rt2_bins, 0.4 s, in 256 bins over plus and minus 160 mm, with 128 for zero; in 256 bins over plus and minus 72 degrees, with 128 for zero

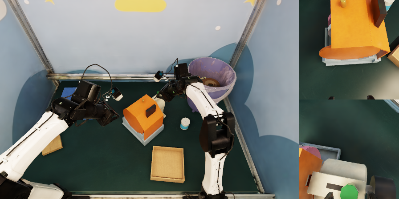R 486 -116 193, 38 57 -73, 82 -58 -3, 34. L 306 98 262, 44 -50 -75, -76 -66 0, 33. Camera -133 -43 882, 64 -2 -76, 0 -100 2

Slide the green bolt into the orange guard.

0 128 128 127 128 128 128 163 129 128 128 128 128 128 161
